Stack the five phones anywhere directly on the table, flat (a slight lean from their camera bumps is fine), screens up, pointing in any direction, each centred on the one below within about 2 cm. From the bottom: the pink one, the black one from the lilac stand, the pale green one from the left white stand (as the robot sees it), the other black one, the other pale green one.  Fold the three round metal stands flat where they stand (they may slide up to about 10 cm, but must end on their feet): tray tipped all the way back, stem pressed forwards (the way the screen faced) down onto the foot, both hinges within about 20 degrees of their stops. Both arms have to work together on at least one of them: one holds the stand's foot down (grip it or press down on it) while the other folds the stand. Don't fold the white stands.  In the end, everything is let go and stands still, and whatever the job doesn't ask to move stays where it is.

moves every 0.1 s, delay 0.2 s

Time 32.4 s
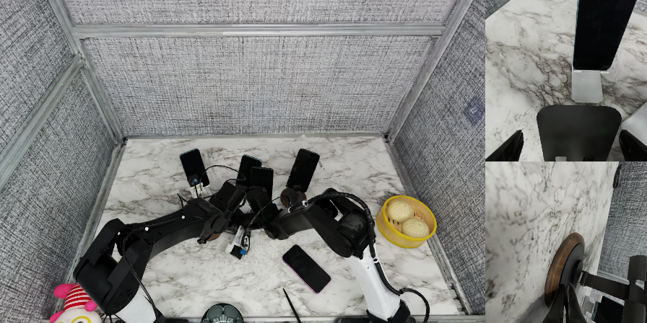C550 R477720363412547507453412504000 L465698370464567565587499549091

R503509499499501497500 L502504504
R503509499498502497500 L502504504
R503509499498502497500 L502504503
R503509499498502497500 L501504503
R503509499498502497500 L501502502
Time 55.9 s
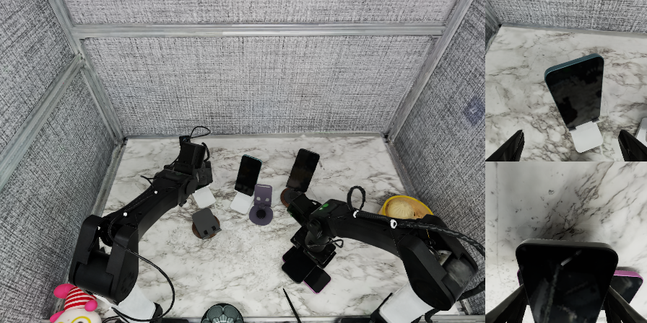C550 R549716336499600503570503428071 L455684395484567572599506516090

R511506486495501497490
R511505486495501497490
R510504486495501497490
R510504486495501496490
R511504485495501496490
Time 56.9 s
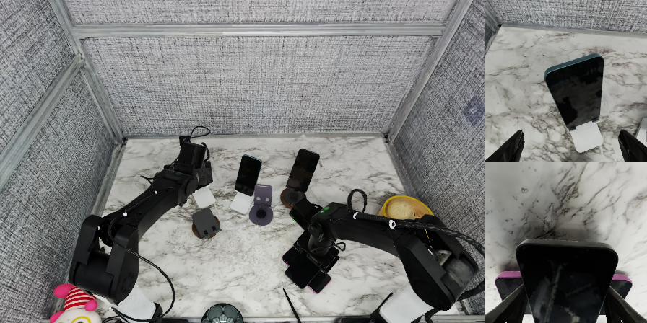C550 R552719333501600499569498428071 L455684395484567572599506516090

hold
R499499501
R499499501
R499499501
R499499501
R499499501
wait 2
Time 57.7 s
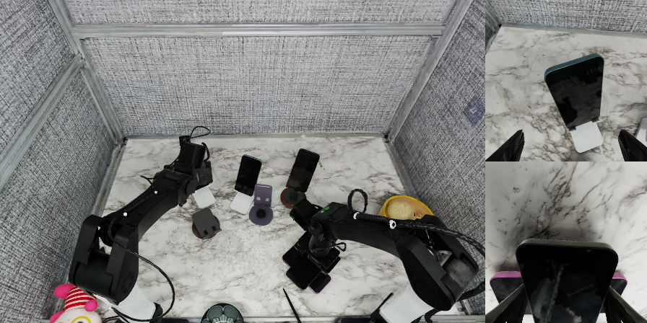C550 R552719332502600498568497427071 L455684395484567572599506516090

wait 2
R498502503
R497503504
R497506504
R497509504
R498511503
R499514501
R500515500
R500515500
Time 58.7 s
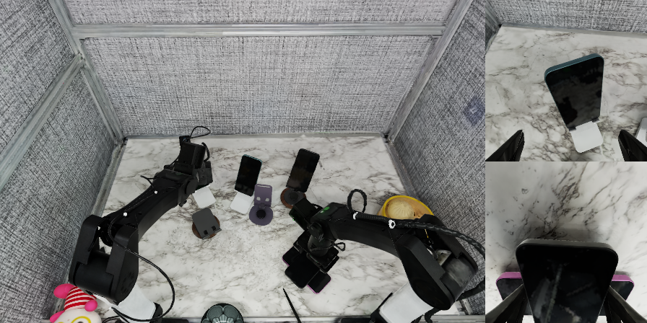C550 R551719333501600500568499427071 L455684395484567572599506516090

R500500500500500500490
R500500500
hold
hold
R500499500500500500522 L498497502505493500500
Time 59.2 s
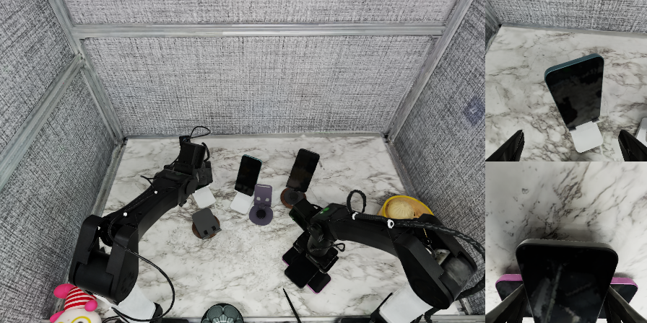C550 R551720334500600500568500427071 L455684395484567572599506516090

R500498500500500500522 L497494504510487501500
R500493500500500500516 L500495505514481501500
R500489500 L506500504516478501500
R504478496498499498500 L508506501515478502500
R507467494496498496500 L507509499515478502500
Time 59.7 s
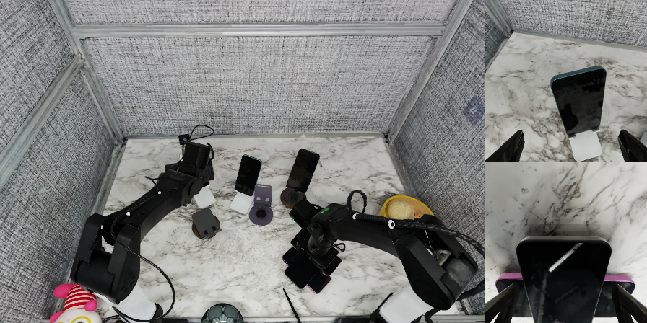C550 R551719333500600500568500427091 L456682396476561576596505527090

R508460501499494496500 L504509498512482502500
R510458508502490496500 L504507498509486502500
R511470507502490496500 L500504498506490501500
R517477517506486495500 L500502499505493501500
R521481525509482495500 L501499500504495500500
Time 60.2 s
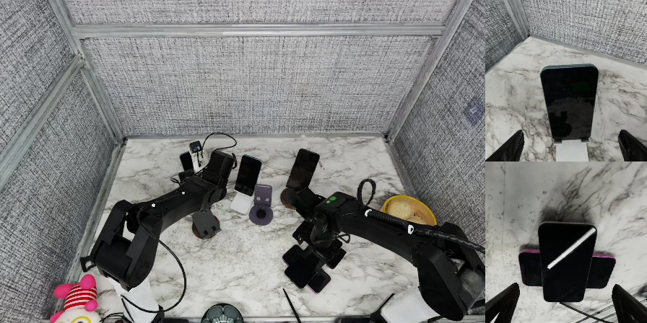C550 R551706335501600501571500430091 L461686397460550577590504544090

R517486524508484496500 L501499501503497500500
R517483530511481496500 L502499501502498500500
R518482533512478495500
R522480539515476495500
R523477544517475495500
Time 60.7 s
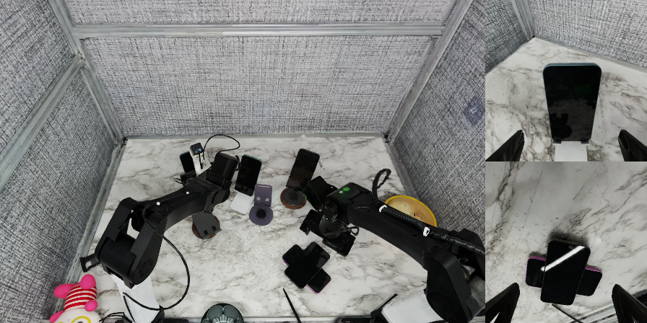C550 R558701341503600509582502442091 L461686397456548576588504548090

R522476545517474495500
R521475546517473495500
R520475547518473495500
R520475547518473495500
R519474547519472495500
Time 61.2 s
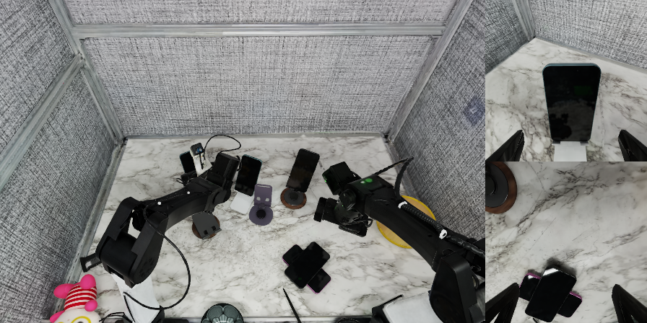C550 R568695353503597523594505465091 L461686397456547576587504549090

R518472548519472496500
R517471548519472497500
R515471546519473497500
R508476538516478498500
R505480534514481498500
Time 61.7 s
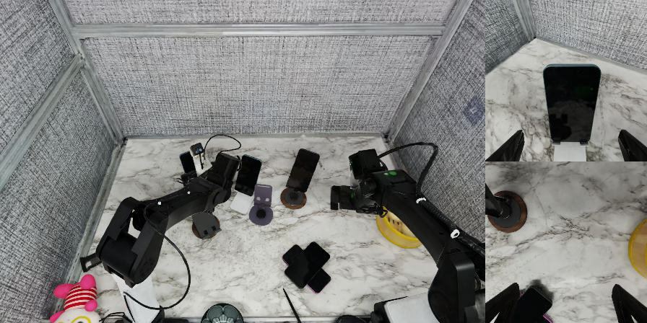C550 R578689364500593536599504489091 L461686397455547576587503549090

R504483531512484498500
R507484531512486499500
R506486529511488499500
R505488526509490500500
R503489524508492500500
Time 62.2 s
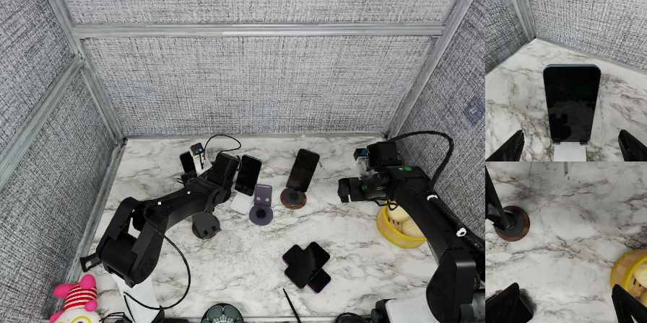C550 R584683373495588547600501509091 L461686397455547576587503549090

R504489523508494500500
R504490522508495500500
R504490521507496500500
R504490521507496500500
R504490521507497501500
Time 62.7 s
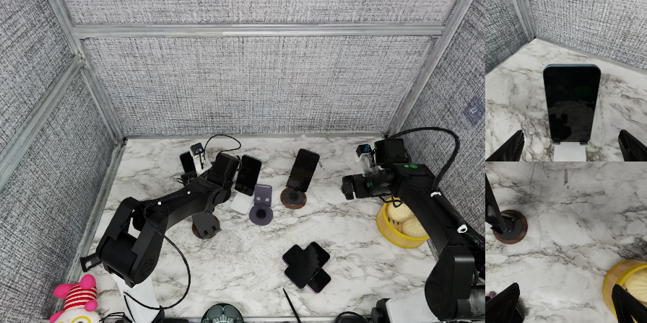C550 R587682376493587549599500514091 L461686397455547576587503549090

R502492518506497501500
R501493517506497501500
R499493517506497501500
R499493516506497501500
R499493516506498501500
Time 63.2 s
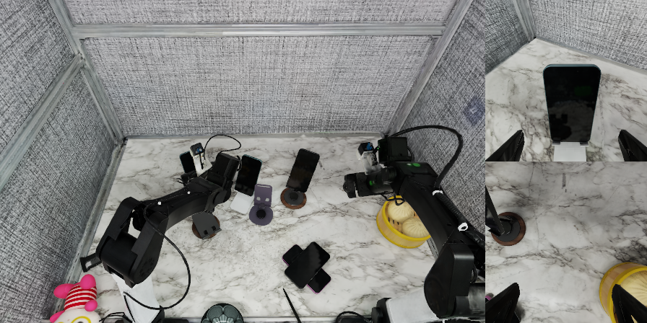C550 R588681377492586550599500515091 L461686397455547576587503549090

R499493516505498501500
R500494514505498500500
R500495510504499500500
R500497504
hold
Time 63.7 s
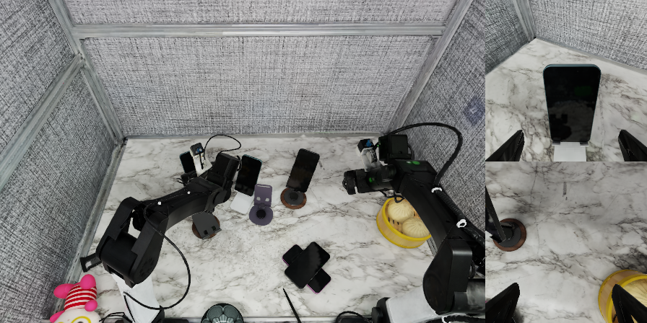C550 R588680380491584553599500517091 L461686397455547576587503549090

hold
hold
hold
L498502508502502499500
L497504517503503498500
L493509521502503499500
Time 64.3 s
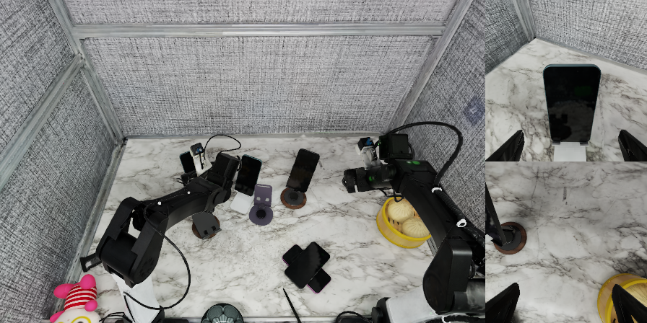C550 R588680381491583555599500517091 L461686397455547577587503549090

L489514521
L487514518
L490510515
L494506511
L495505509
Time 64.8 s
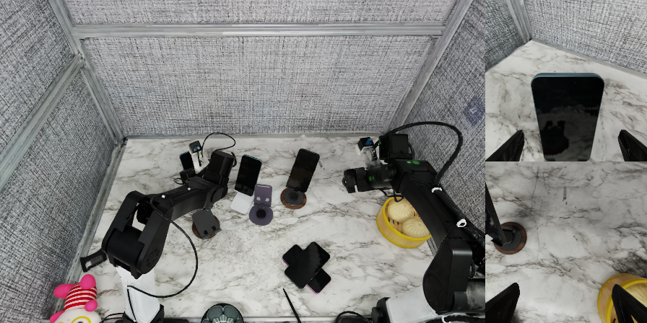C550 R588680381491583555599500517091 L459689403457545578588502548090

L495506508499501499500
L493507508
L493507508
L493505508499500500500
L494503508
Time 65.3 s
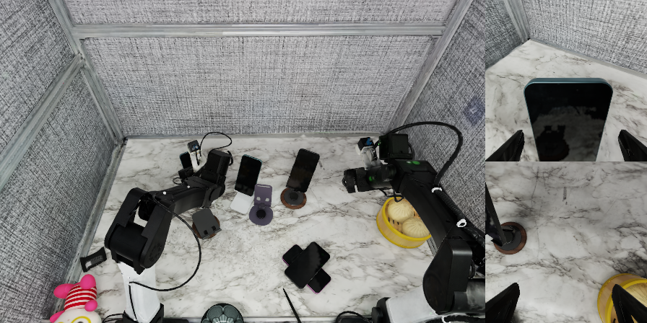C550 R588680381491583555599500517091 L457692406457546578588502548090

L496501506
L496501504
L497500503
L497500503
L497501503
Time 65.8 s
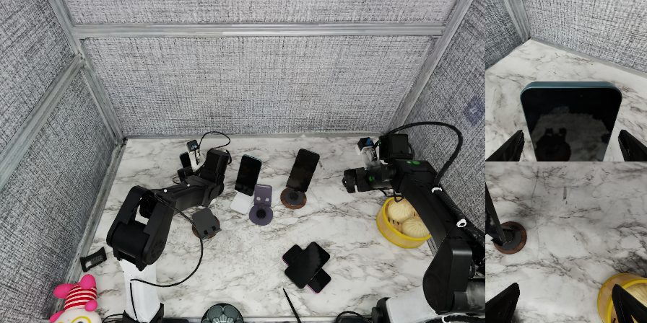C550 R588680381491583554599500517091 L456693408456546577588502548090

L497501503
L498501502
hold
hold
hold
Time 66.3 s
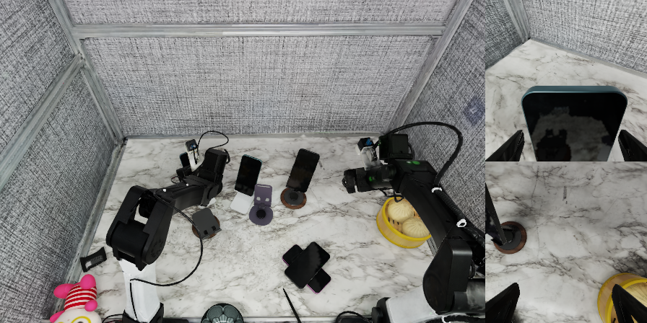C550 R588680381491583554599500517091 L455693408457546577588502548090

hold
hold
L499499500500500500466
L499499500500500500466
L499497500500500500482
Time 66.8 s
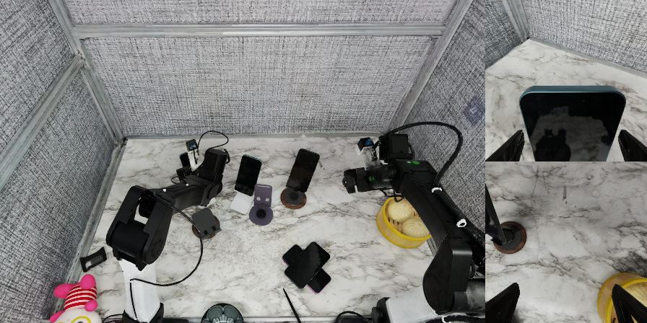C550 R588680381491583554599500517091 L455693408457546578588502547082

L499495501500500500486
L498488503501500500486
L496481506501499500486
L494473507
L492467507501498500490
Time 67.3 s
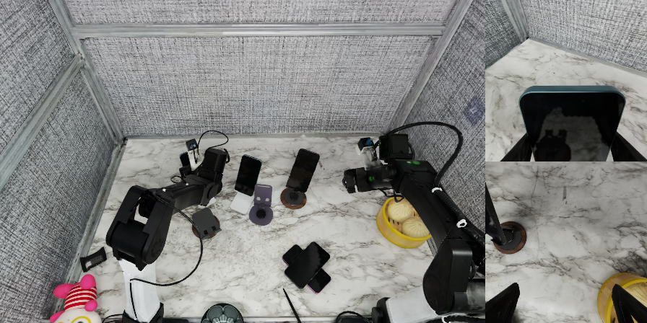C550 R588680381491583554599500517091 L455693409458547577588503547071

L495468497498497498490
L500469487496496497490
L510476473494495494490
L518480462494494492490
L521483460495494492490
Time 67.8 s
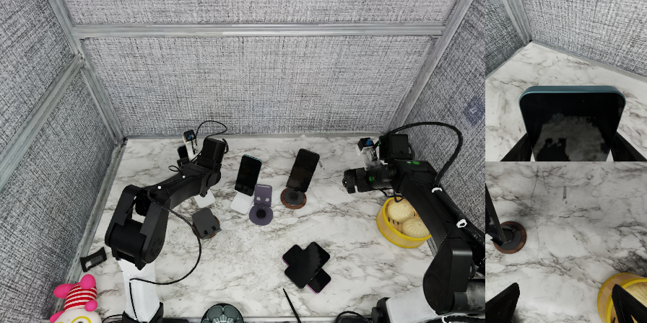C550 R588680381491583554599500517091 L454687410456551574587505549071

L524485458495495492490
L521486458495494493490
L520486459495493493490
L522485458495493492490
L524485457494494491490
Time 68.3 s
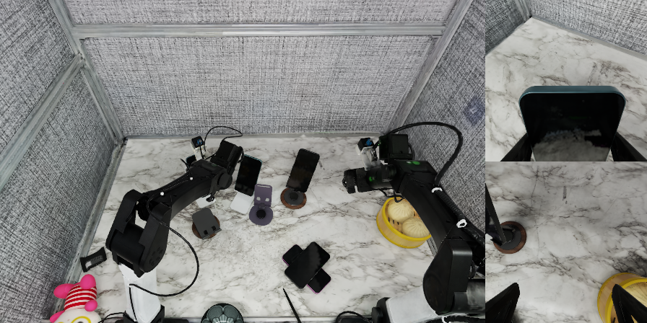C550 R588680381491583554599500517091 L465688397458563566586504551071

L522487458494494492490
L522490457493494492490
L523492458492494493490
L522495459492495493490
L524500461490495493490
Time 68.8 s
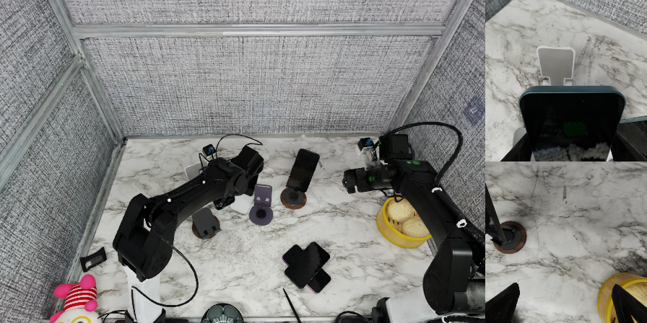C550 R588680381491583554599500517091 L477686385463572559584500554071

L525508462488495494490
L526511464488495495490
L527514464487495495490
L527514464487495495490
L527513466487495495490
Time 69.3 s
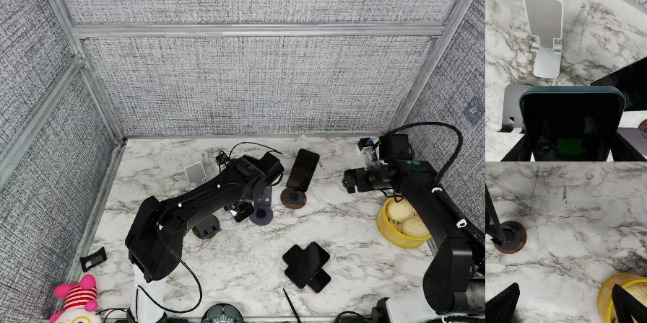C550 R588680381491583554599500517091 L490686375470581551583495555071

L527513466487495495490
L527513465487496495490
L526513464487496495490
L526513464486496495490
L527513464486496495490
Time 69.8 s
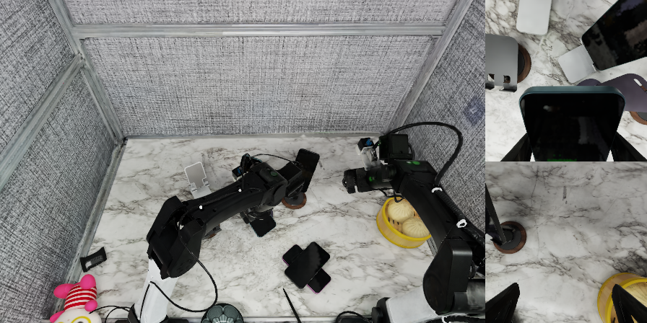C550 R588680381491583554599500517091 L506693364479590538581495558071

L526513465486496496490
L526513464486496496490
L526513463485496496490
L525512463485496496490
L526512463485496496490
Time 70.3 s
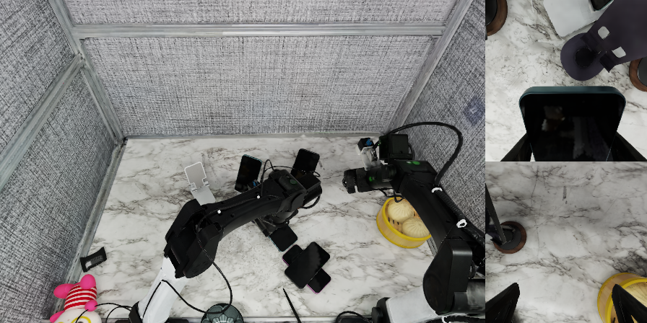C550 R588680381491583554599500517091 L521699354489596524580494560071

L526512463485496496490
L526512463486496497490
L524513465487497498490
L520513468488497498490
L515511472489497499490
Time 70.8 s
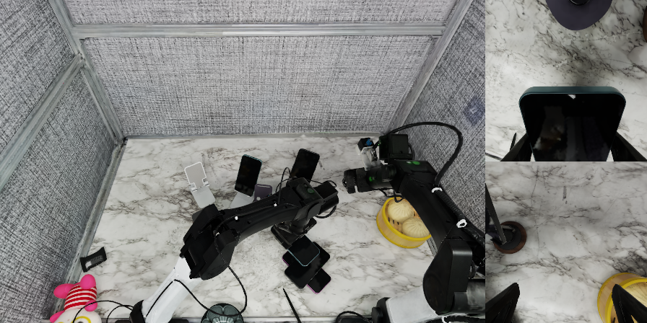C550 R588680381491583554599500517091 L536704345499599510578494562071

L511509477491497500490
L507508482493498501490
L502509485495498502490
L499510486496499503490
L498510487496499503490
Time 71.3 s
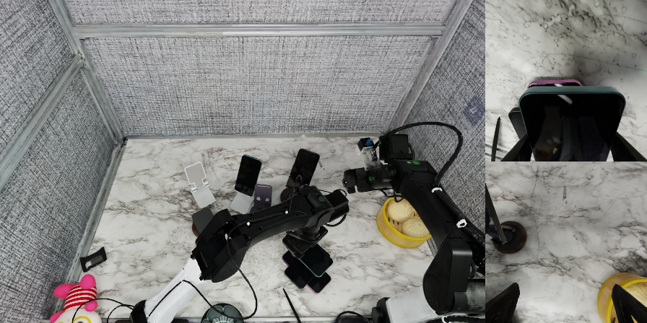C550 R588680381491583554599500517091 L544709339503600502577496563071

L497511487496499504490
L493512487496499505490
L491513487496499506490
L489511488497499506490
L489510488497499506490
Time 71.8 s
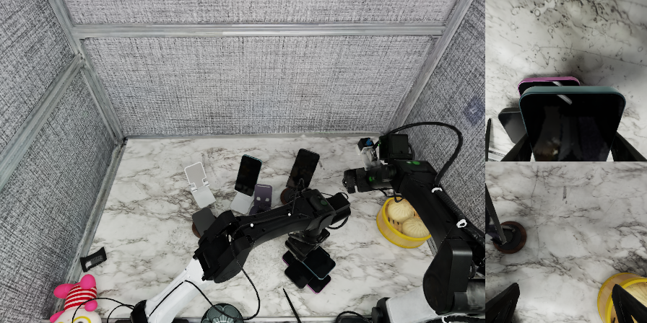C550 R588680381491583554599500517091 L546712338505600501577496563071

L489509488497499506490
L489506489497499506490
L489505489497499506490
L489505488497499506490
L489505488497499506490
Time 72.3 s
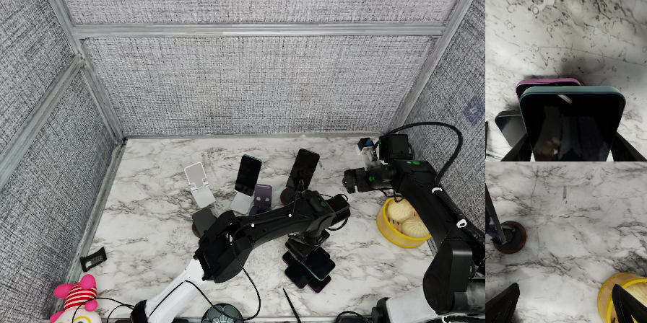C550 R588680381491583554599500517091 L546713338505600501577496563071

L489505489497499506490
L490503492497500505490
L493501496498500503490
L495501499
L498501500
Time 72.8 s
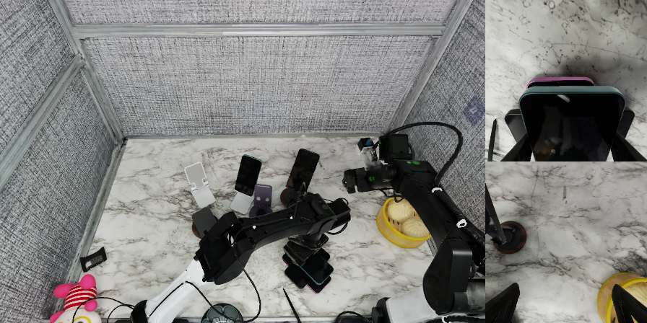C550 R588680381491583554599500517091 L544714335500600499577500564071

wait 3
L501502501
L502504502
L502507501
L502509501
L502511501
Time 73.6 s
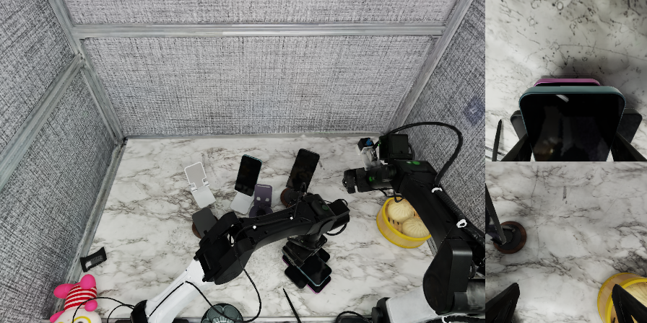C550 R588680381491583554599500517091 L543715334499600498577502564071

L503510502
L504510502
L505510502
L505510502
L504510502
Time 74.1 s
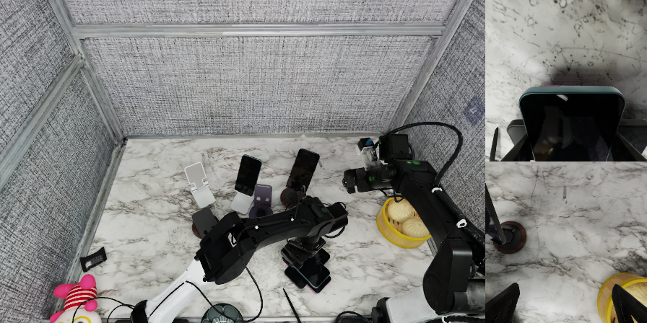C550 R588680381491583554599500517091 L542718334498600497577504564071

L500500500500500500490
L500500500
hold
hold
L500499500500500500522
L500498500500500500522
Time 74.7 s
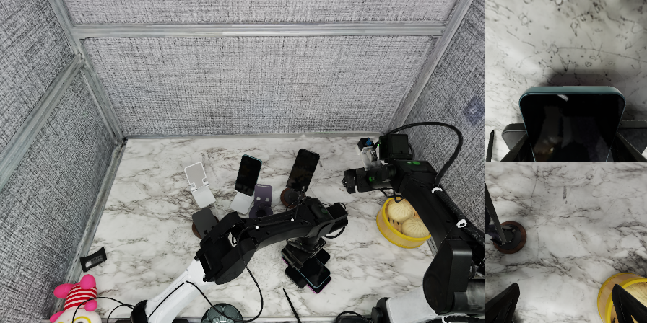C550 R588680381491583554599500517091 L543719334499600498577503564071

L500493500500500500516
L502489502
L497476500500501501500
L492466499500502504500
L489461505503506504500
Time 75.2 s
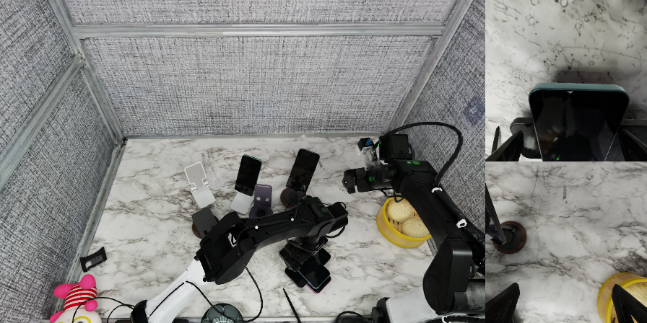C550 R588680381491583554599500517091 L542717334498600497577504564091

L487458512506510503500
L487471513506510503500
L483475524510514502500
L481475535514517501500
L484477532514514500500
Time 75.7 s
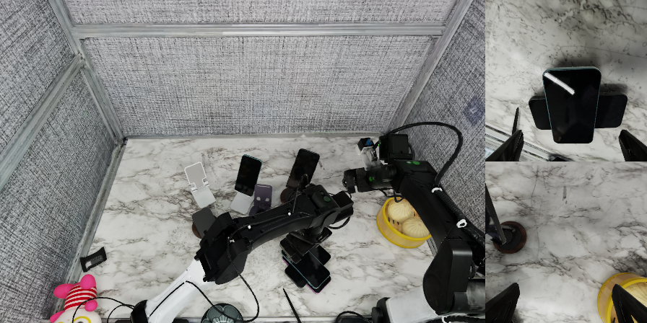C550 R588680381491583554599500517091 L541705335497600499581503558091

L482470536516516498500
L482466538518520497500
L486470532516517497500
L485468537518518497500
L483469540519519498500
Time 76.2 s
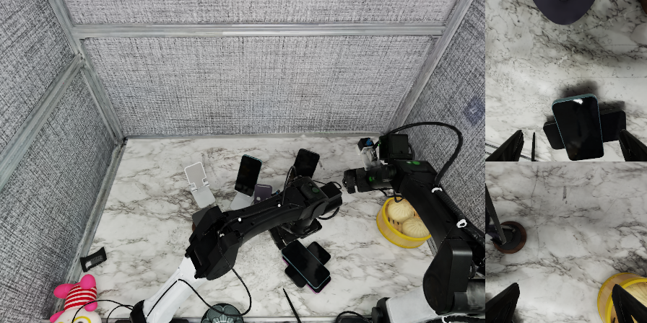C550 R588680381491583554599500517091 L533702344494599510591502542091

L486474532516516499500
L485470536517517498500
L483467539519519498500
L486471532517516498500
R496497507504506500500 L484467537518517498500
